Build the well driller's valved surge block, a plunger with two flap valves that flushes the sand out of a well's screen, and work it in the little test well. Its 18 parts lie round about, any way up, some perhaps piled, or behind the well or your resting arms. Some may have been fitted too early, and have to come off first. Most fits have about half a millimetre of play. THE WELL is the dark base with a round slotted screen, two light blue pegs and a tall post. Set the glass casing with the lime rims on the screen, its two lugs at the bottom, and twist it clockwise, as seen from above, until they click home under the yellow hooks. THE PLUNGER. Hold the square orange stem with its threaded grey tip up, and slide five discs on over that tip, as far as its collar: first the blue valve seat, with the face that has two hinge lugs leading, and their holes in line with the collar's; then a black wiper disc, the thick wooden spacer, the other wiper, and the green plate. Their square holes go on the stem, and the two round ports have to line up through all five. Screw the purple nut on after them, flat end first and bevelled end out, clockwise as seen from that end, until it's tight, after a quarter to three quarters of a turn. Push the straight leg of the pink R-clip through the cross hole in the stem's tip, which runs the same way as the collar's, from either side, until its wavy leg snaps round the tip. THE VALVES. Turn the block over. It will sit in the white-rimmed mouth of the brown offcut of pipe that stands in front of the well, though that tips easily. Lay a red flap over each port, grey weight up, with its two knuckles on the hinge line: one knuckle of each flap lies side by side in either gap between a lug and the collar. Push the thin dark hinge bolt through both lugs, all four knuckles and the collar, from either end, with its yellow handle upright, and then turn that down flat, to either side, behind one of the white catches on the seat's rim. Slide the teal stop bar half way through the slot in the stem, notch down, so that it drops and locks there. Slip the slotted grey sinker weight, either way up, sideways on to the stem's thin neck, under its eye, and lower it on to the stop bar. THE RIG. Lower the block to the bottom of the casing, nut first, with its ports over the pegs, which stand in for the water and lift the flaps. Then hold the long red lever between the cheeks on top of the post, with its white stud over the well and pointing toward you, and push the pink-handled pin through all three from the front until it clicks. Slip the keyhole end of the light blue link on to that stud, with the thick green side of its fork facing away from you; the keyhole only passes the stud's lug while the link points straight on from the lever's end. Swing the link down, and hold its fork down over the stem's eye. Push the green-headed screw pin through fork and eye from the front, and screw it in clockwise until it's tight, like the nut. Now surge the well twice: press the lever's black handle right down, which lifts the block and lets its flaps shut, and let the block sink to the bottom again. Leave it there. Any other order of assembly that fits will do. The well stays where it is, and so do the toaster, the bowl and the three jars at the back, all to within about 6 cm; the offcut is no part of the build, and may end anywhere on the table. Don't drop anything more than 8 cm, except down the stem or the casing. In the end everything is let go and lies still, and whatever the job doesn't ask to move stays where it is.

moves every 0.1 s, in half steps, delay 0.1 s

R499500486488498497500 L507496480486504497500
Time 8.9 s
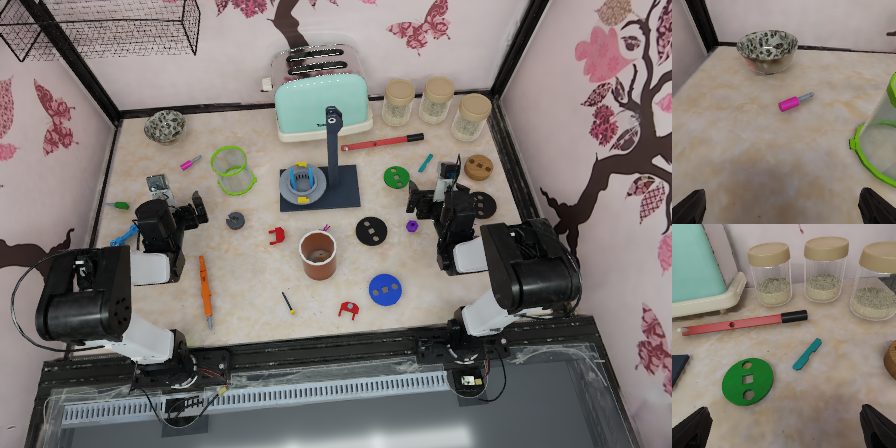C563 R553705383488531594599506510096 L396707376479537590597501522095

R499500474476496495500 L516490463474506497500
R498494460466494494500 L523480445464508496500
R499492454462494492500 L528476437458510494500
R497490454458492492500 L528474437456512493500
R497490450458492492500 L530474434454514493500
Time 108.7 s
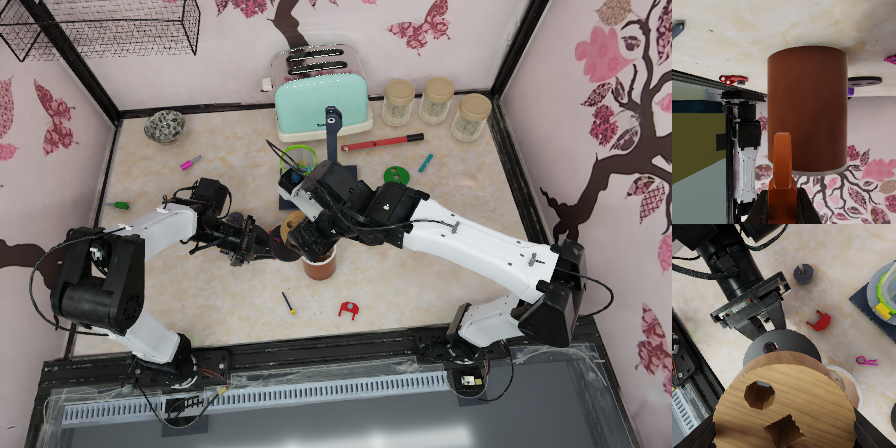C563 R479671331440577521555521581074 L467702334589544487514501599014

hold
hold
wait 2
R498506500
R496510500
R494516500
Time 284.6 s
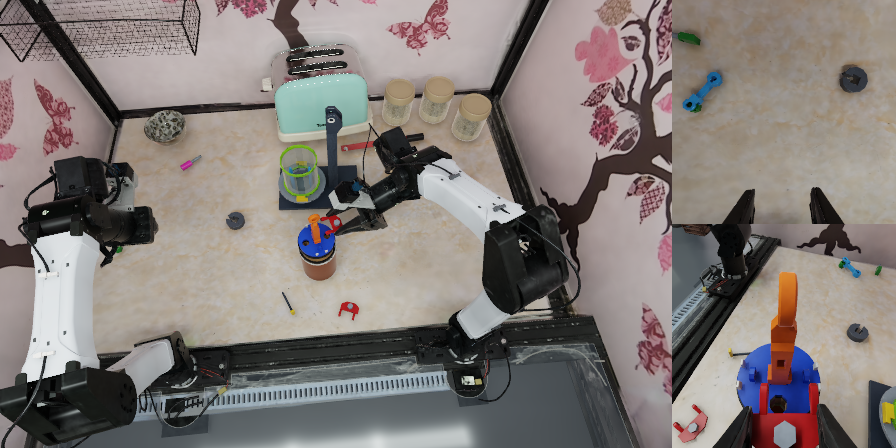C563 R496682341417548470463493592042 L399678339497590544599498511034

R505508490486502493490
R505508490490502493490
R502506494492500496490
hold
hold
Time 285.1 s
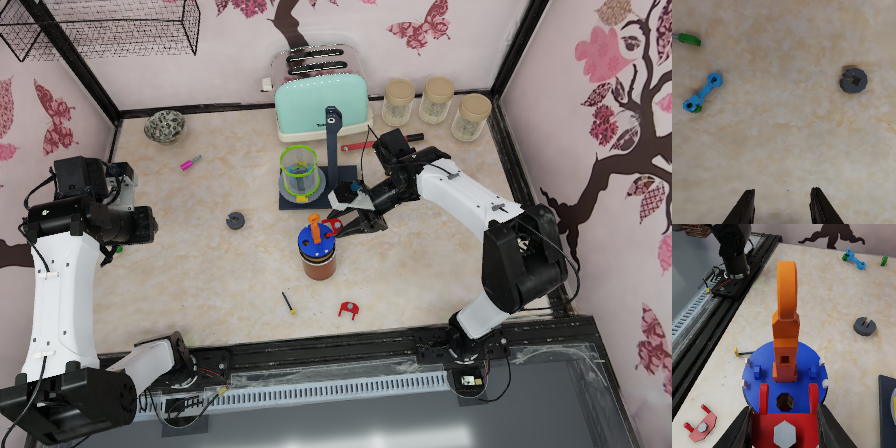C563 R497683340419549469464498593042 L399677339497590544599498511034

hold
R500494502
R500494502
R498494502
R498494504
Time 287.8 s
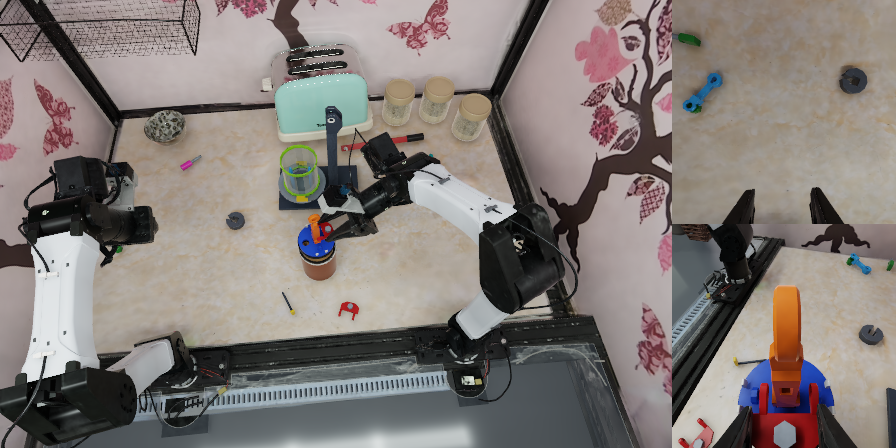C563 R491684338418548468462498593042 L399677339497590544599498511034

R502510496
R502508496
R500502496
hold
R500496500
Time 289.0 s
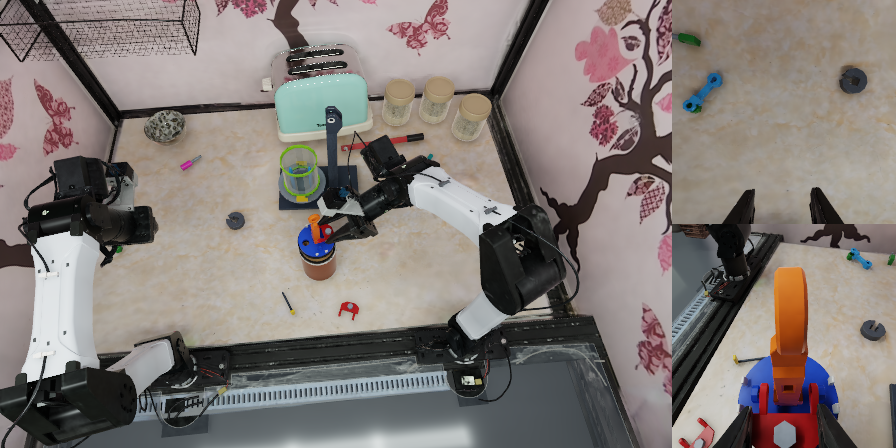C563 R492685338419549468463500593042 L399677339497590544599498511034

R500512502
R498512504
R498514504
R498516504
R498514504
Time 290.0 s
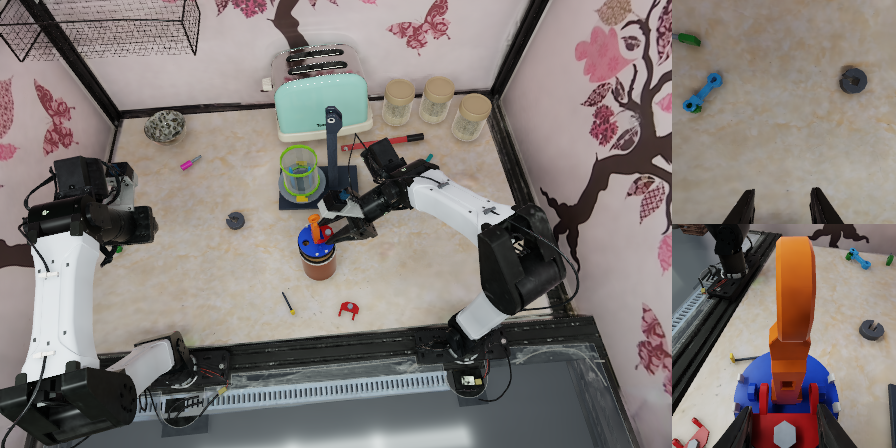C563 R491687338418549469463498593042 L399677339497590544599498511034

R500510500
R500508500
hold
hold
hold
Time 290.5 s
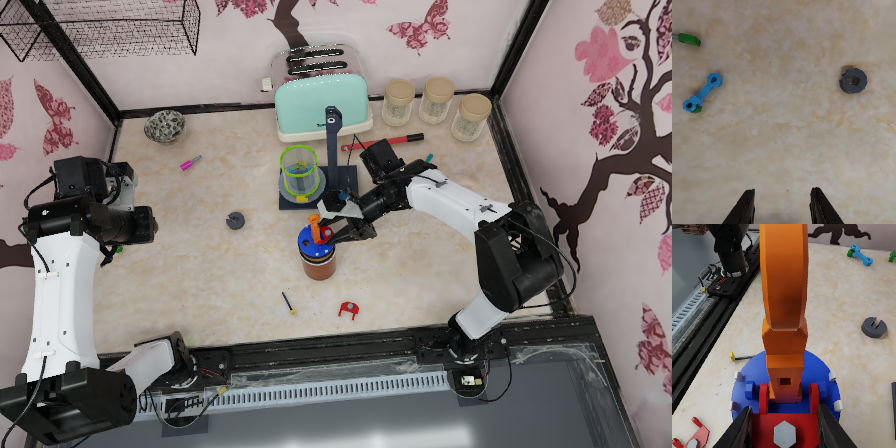C563 R491688338419549468463499593042 L399677339497590544599498511034

hold
R498502502
R498502502
R496504502
R496502502
R498504502
R498504502
hold
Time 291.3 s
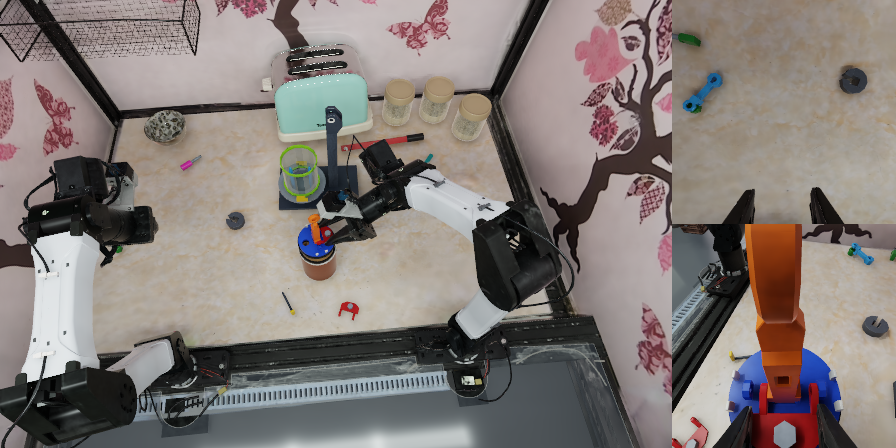C563 R491689339419549468463499593042 L399677339497590544599498511034

hold
hold
hold
R498502500500500500514
R498502500498500500512
R500502500498500500511
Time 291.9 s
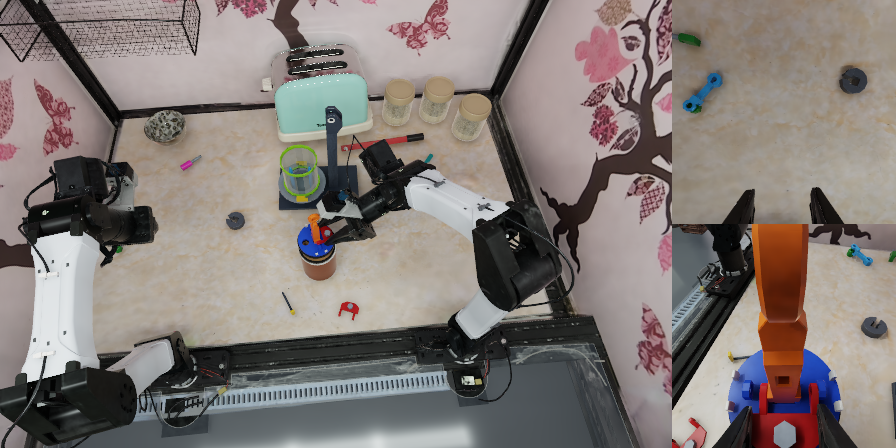C563 R491689339419549469463499593048 L399677339497590544599498511034

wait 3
R502496498
R504490498
R504484498
R506478498
R524472499494500498500
R536466502492500498500
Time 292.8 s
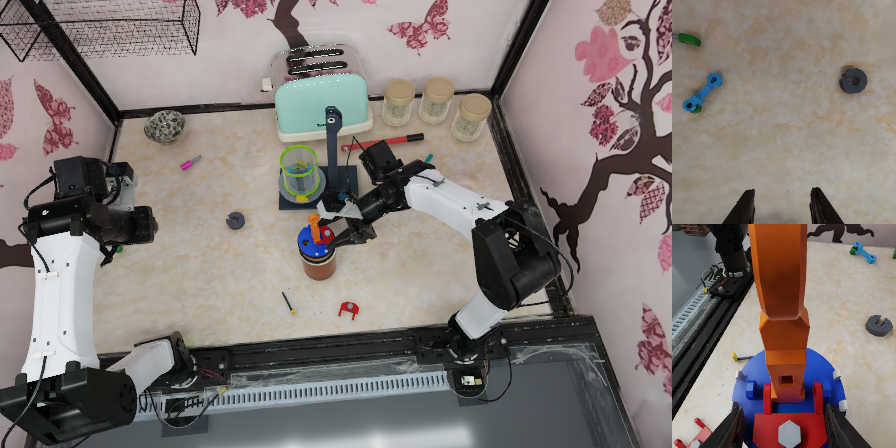C563 R491689338419549467463502593053 L399677339497590544599498511034

R542464500492500498500
R532470498
R524474499500496504500
R518472507506496506500
R515468517508498508500
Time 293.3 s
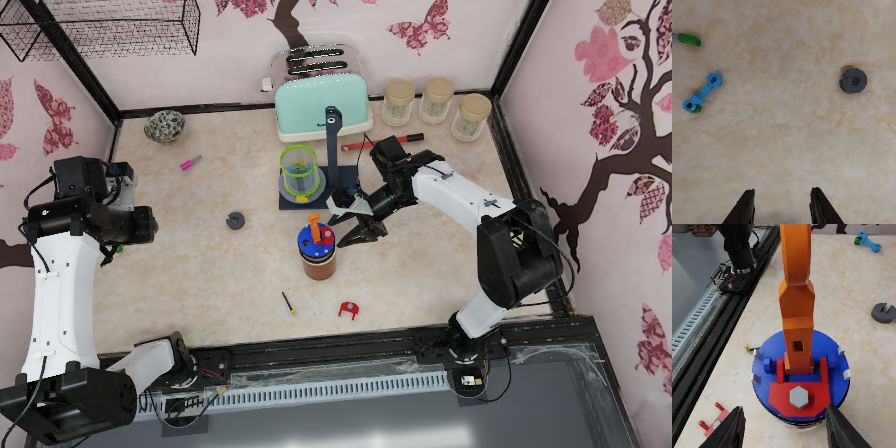C563 R497687338421551465464507593053 L399677339497590544599498511034

R513468517510498509500
R511470515510498509500
R511470513510498509500
R513470515508498508500
R509472515508498508500
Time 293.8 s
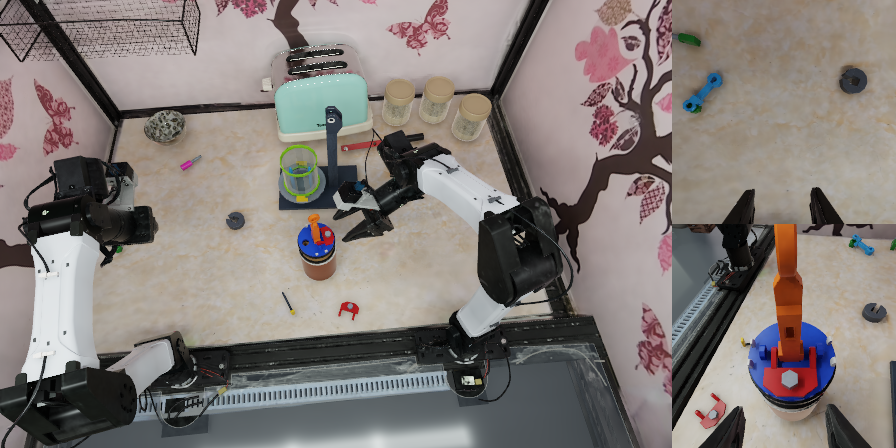C563 R500686341421551467463503593053 L399677339497590544599498511034

R505474510506498508500
R502478504504498508500
R500476502504498508500
R500476504504500508500
R500476504504500508500
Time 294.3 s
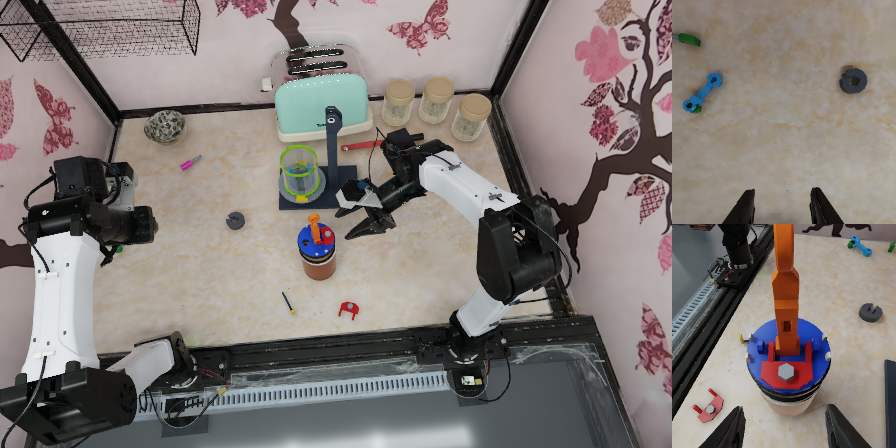C563 R501685342421551467463502593053 L399677339497590544599498511034

R500478504502500506500
R500482502
R500488500
R500496498
hold
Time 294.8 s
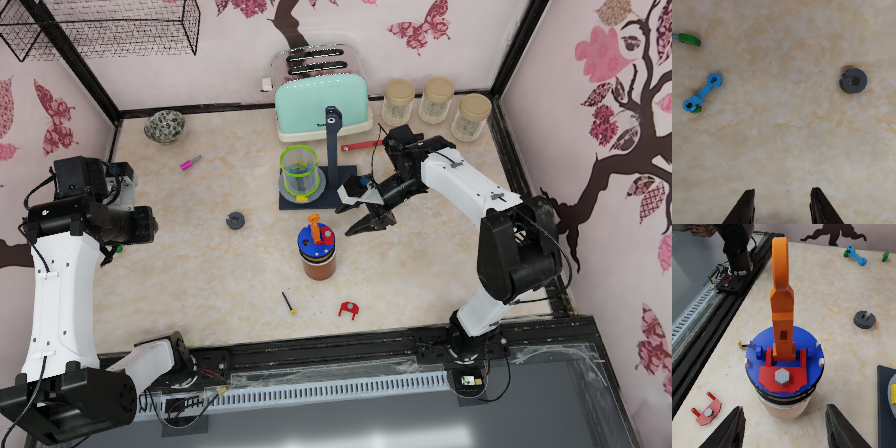C563 R501682342419549467462500593053 L399677339497590544599498511034

hold
hold
R518500505498516494500 L517498481498508500494
R535498510497530490500 L536494464496516500494
R553500513495542484500 L553492447496524500500
R559502515493548480500 L562492437492528500500
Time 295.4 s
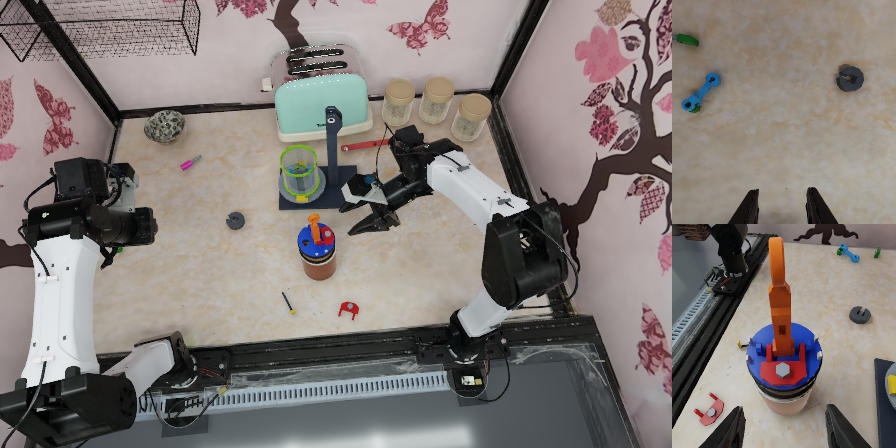C563 R505681343417549475472502596053 L403676337499589545600498506029

R553510517491546477500 L568496432492532502500
R547516517489542477500 L574502430490536503500
R541518516489538479500 L572502434492534506500
R543518514489538481500 L570512438492532506500
R545516515491540481500 L565522444490528507500
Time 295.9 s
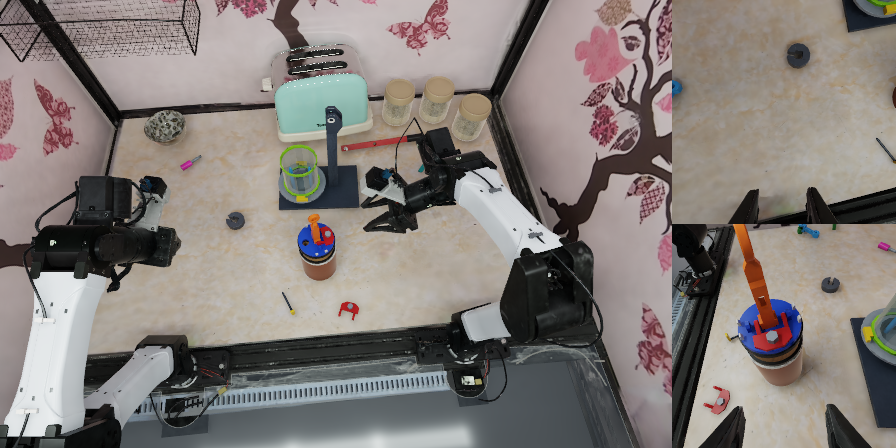C563 R513679344417555491494508599053 L417672328509588546598499483029

R543514514493538482500 L559530451490524507500
R549512517493540480500 L554536465492520508500
R555512517491546479500 L551538479494516506500
R563514518487550477500 L553538489498514504500
R565516516487554477500 L558534499502516500500
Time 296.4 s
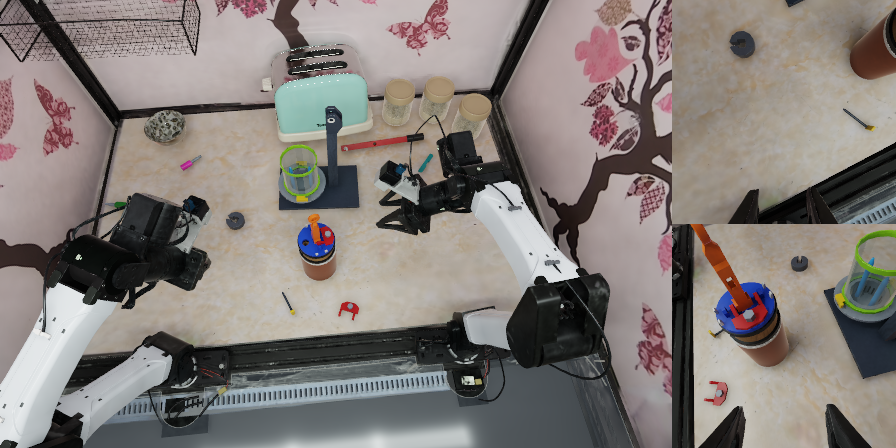C563 R522678345422563509521512597053 L434676320519590539591499459029

R567516516485554475500 L562536504504516500500
R569518514483556475500 L564538506504516500500
R571518516483556475500 L566540504504518500500
R571516516485556475500 L566542506504518500500
R565514516487550477500 L572544504504520500500
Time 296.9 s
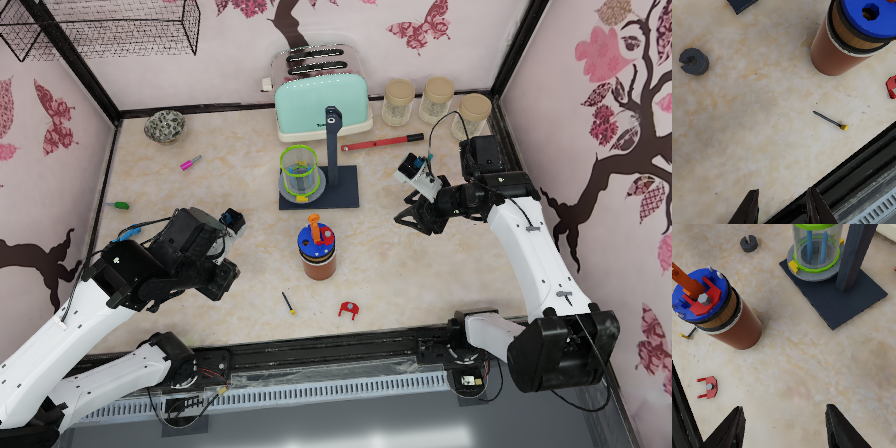C563 R532678347434571524548515586053 L446681318526589537584498446029

R559510515491546479500 L576546504504522500500
R553506515493542482500 L580548503504524500500
R543502514497534484500 L562538504504518500500
R543498516497532484500 L562538502504520500500
R547496519499534484500 L566540498504524502500
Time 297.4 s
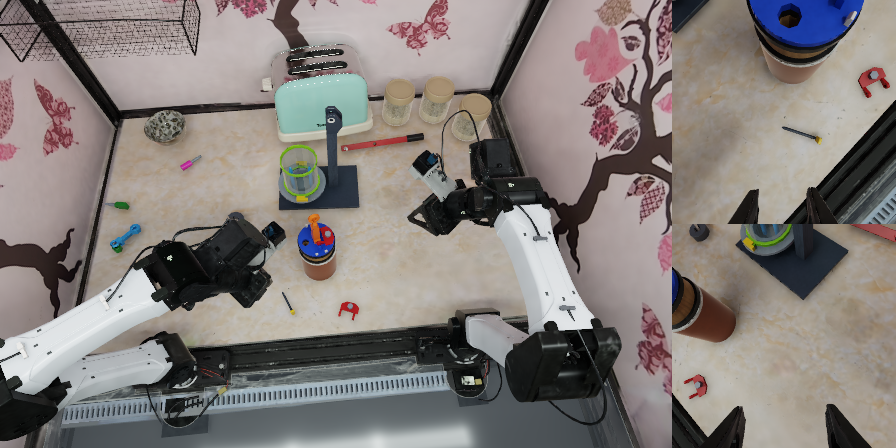C563 R539680348447579532567517572053 L461689318531590531574498432029

R551494521499536484500 L577550492502528502500
R543494518501530484500 L560544493502524502500
R543492516501530484500 L560546493502526502500
R547490517501532484500 L567546490502530502500
R551490519501536482500 L577554486500534504500
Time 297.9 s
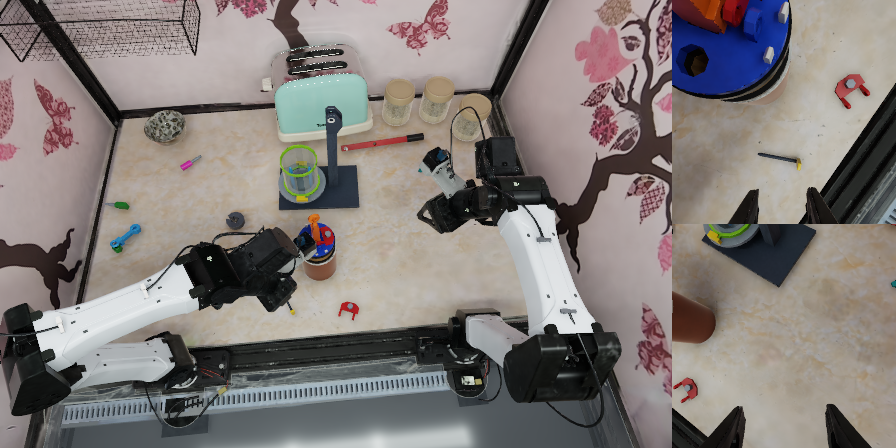C563 R545680349457583535578515560053 L473696317535590527563499423029

R545490519503532484500 L561544485500530504500
R545490517503532484500 L563538490502530502500
R549490517501534484500 L571532490502532498500
R553488519501538482500 L585540487502536500500
R545488519503530484500 L567530490502530498500
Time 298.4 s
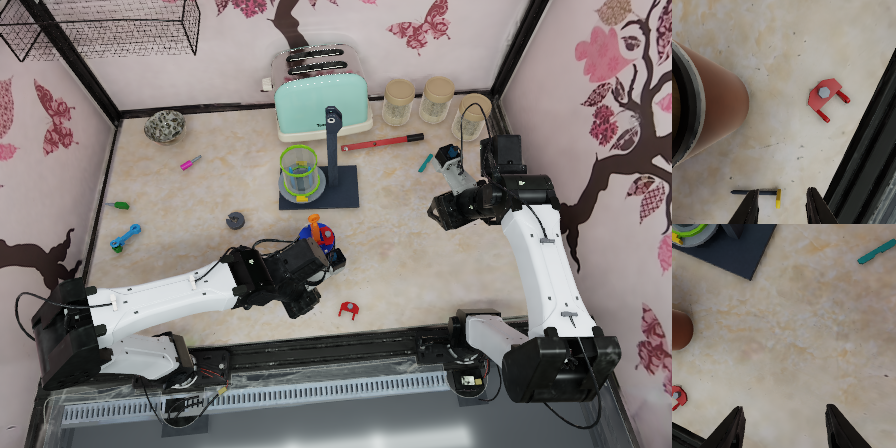C563 R551679349468587539588512547053 L485705314535592518548499412029

R543492516503530484500 L561528491502528500500
R543494516501530486500 L552524493502526500500
R543492516501528486500 L552528493502526502500
R541490518503526486500 L545530489502524504500
R535494518503524486500 L535526488502522504500
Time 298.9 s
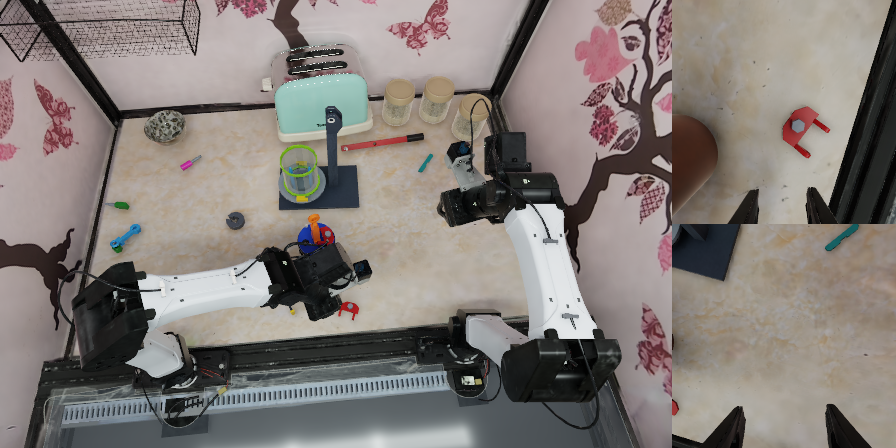C563 R556678350478589540594508534053 L496711313536592513535499406029

R531496518503520488500 L531520492502518504500
R527496518503516490500 L522514493502514502500
R527494520503518490500 L514512495500510502500
R531492520503522490500 L506508494500508502500
R535490520503526488500 L504508494500506502500
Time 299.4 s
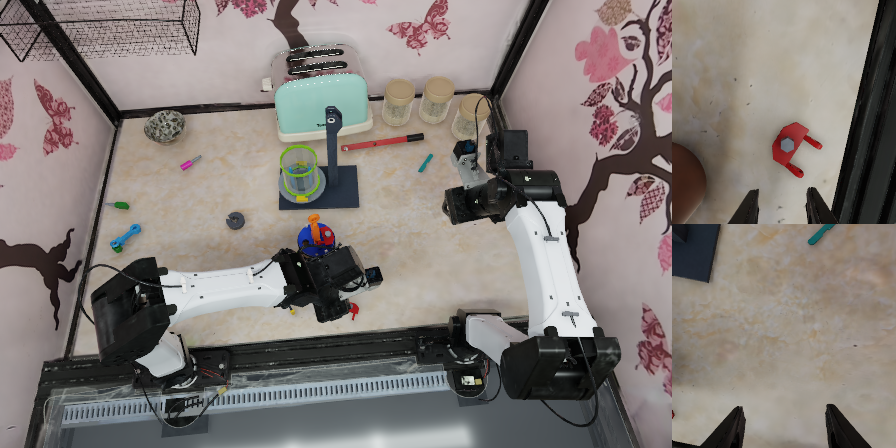C563 R558678350483590540596506527053 L500713312536593511528500404029

R537490522503526488500 L504508494
R535492520503526488500 L502510494
R531494520503520490500 L502508496
R525494517505516490500 L502504498
R521494517504512492500
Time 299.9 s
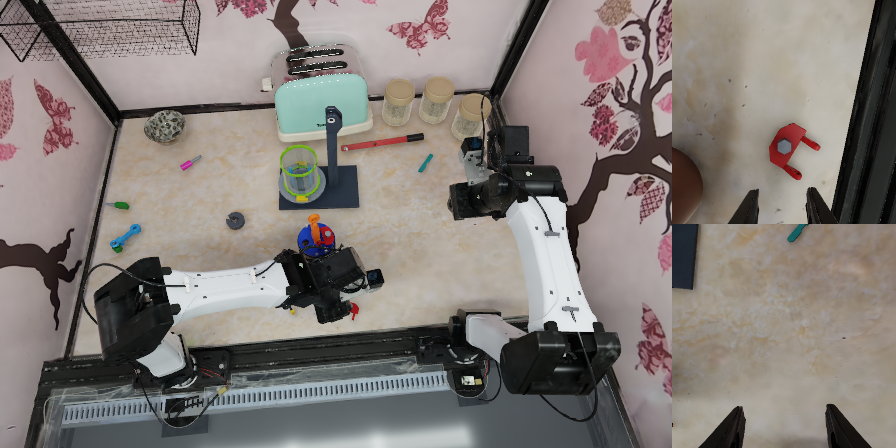C563 R561678351489591540598504518053 L501714312535593510526500404029

R517494515506510492500
R517494515506508492500
R517494517506508492500
R515494517506506492500
R509494515506504494500
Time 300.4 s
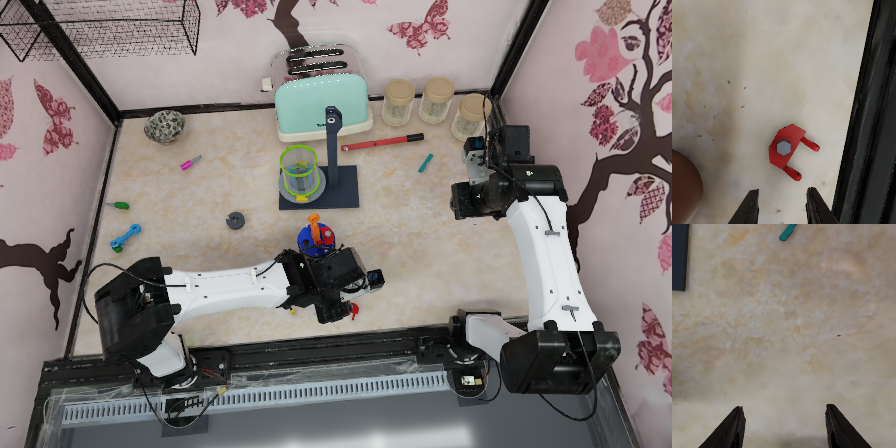C563 R563678352492591540599502515053 L501714312535593510526500403029

R505494512506502496500
R502496508
R500496504
hold
hold
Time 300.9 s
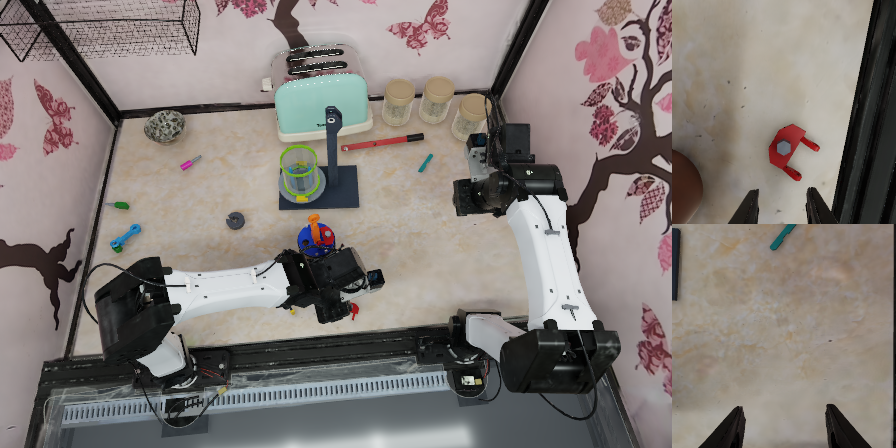C563 R564677354495590543599500513053 L501714312535593510526500403029

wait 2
L508518500
L514532503500500498500
L514532503
L512532505
L508530502
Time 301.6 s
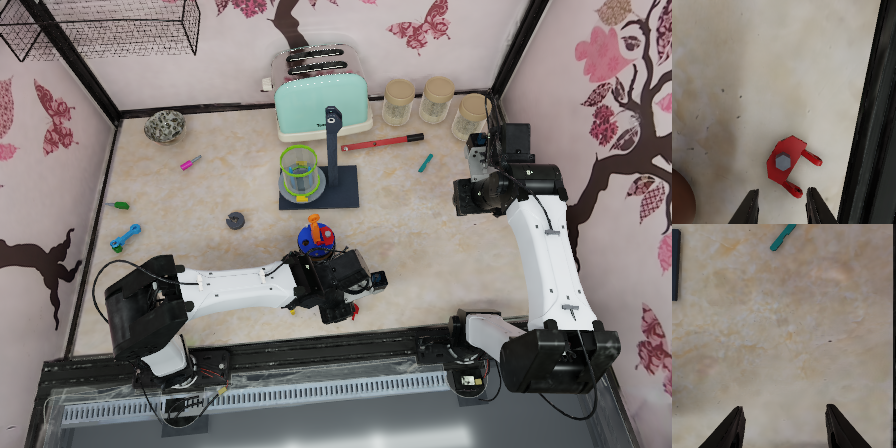C563 R564677354495590543599500513053 L503718312536593510525500403029

L504534500
L498530498
L494528496
L494528498
L492530498
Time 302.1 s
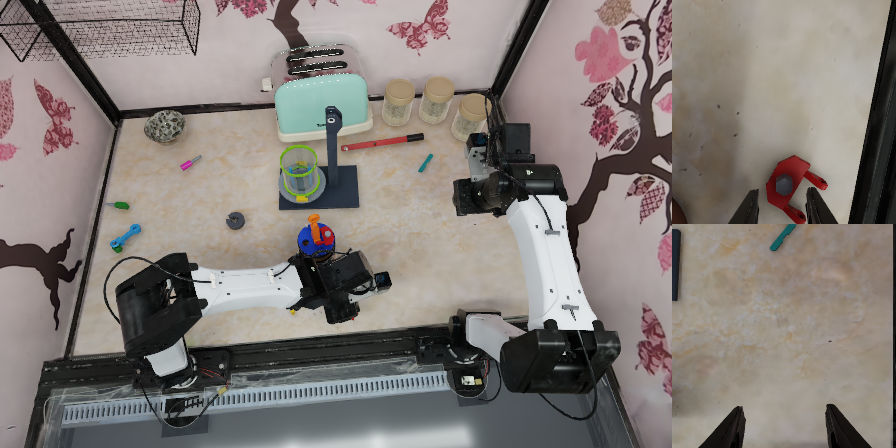C563 R564677354495590543599500513053 L506721313538592510525501403029

L490532495
L490532495
L490528495
L488524495
L486520495
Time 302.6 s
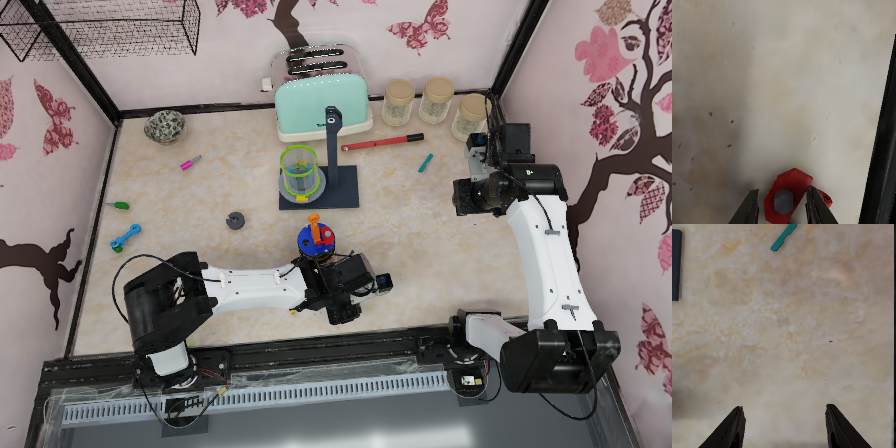C563 R564677354494590543599500513053 L507724314538592510525501403029

L486516495
L484516495
L484516495
L484516495
L486514495500498504471
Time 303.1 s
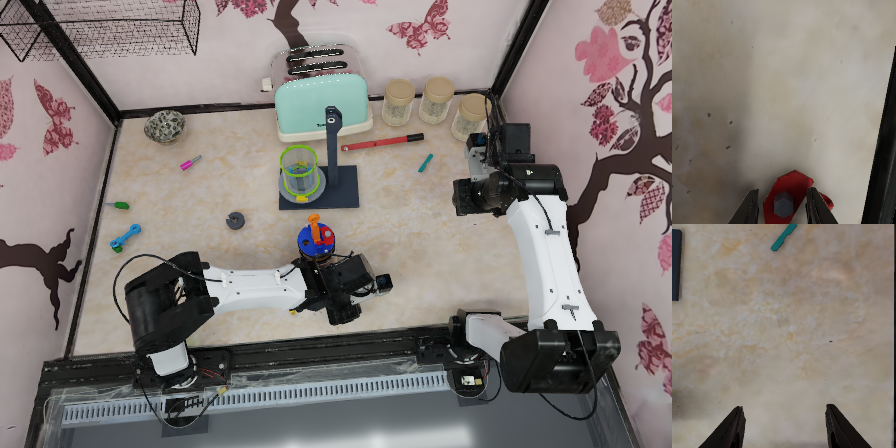C563 R564677354494590543599500513053 L506725313537592510525501403029

L492508498500498502471
L496502500500498500489
L496502500500498502489
L496502500500500502489
L496502500
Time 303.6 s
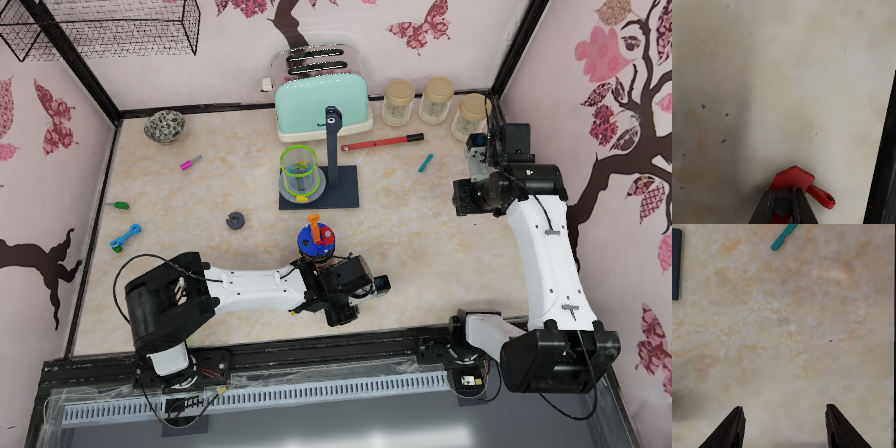C563 R564677354494590543599500513053 L506726313537592510525500403011

L496502500
L496502500
L496502500
L496502500
L496502500
L496502500
L496502500
L496502500
L496502500
hold
L496502500
hold
L494480498
L490458495498500504490
L466430496500488506490
L450402499500478506490
L438388504504464498490
L427388510506452494490
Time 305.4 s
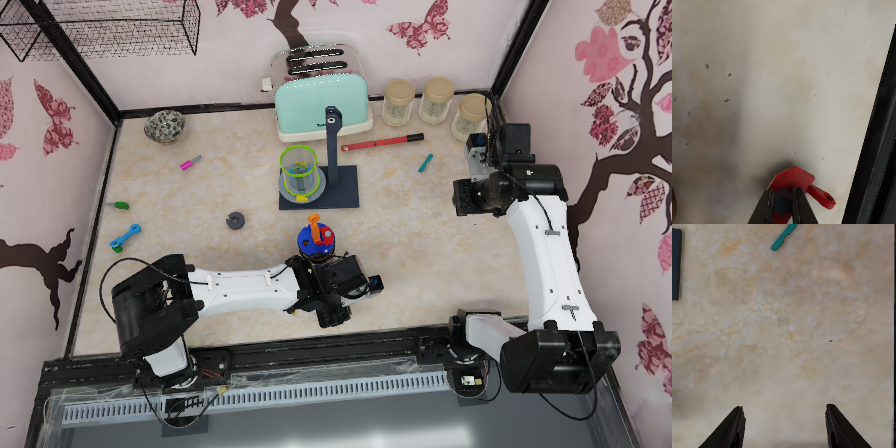C563 R564677354494590543599500513053 L499721311530595509530500404011

L415402509504446496490
L401416508502440500490
L397422510502438500490
L395422508502438500490
L397420508502438500490
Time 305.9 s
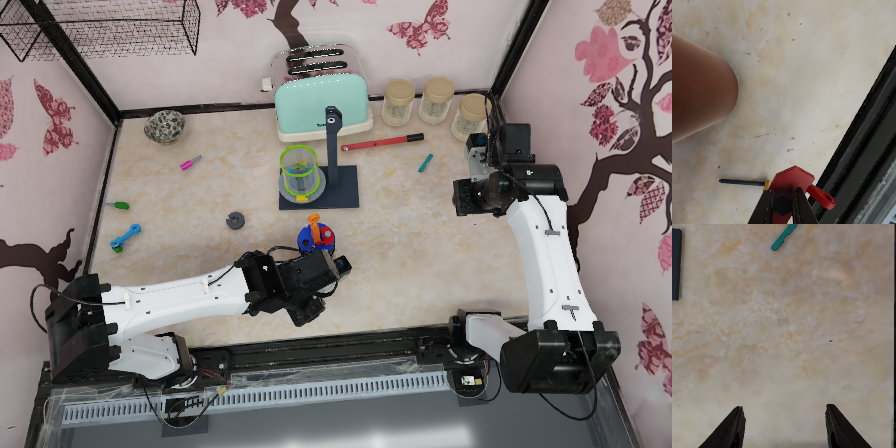C563 R564677354494590543599500513053 L480703311526594521559502419011

L397422508502438500490
L403422510502436496490
L413416515506436492490
L429422524509438488490
L438430531509438486490
